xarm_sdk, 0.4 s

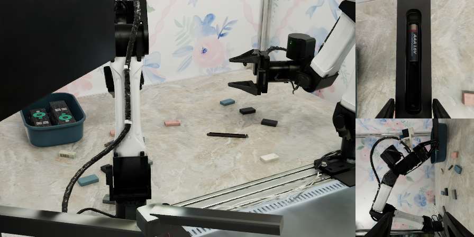R 279 -121 187, 41 91 -1, -1 0 -100, 64. L 470 123 106, 55 -17 -81, -25 -97 3, 44. Camera -829 658 639, 80 -44 -40, -48 -88 1
right.set_servo_cartesian([278.5, -120.7, 187.1, -90.4, 0.3, -24.2])
right.set_gripper_position(610)
left.set_servo_cartesian([470.1, 122.8, 105.6, 177.7, -35.4, -13.1])
left.set_gripper_position(414)

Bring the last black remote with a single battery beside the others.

right.set_servo_cartesian([278.5, -120.7, 187.1, -90.4, 0.4, -24.2])
right.set_gripper_position(614)
left.set_servo_cartesian([409.5, 99.1, 149.5, 174.0, -36.8, 1.5])
left.set_gripper_position(284)
